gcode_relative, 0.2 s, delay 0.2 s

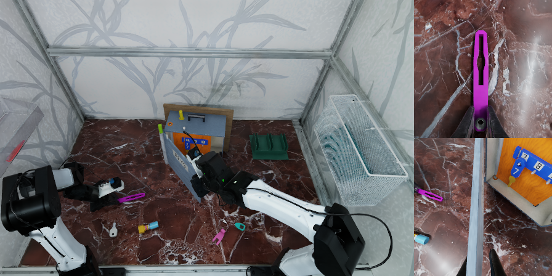R 283 -27 186, 57 44 -70, 62 -79 0, 14. L 280 300 17, 17 -58 -80, -96 -28 0, 16. Camera -151 -43 902, 65 -2 -76, -1 -100 2

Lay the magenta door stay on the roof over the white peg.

T2 G91 G1 X8.5 Y-5.3 Z34.1 A-1.0 B-0.1 C1.2 S0.0
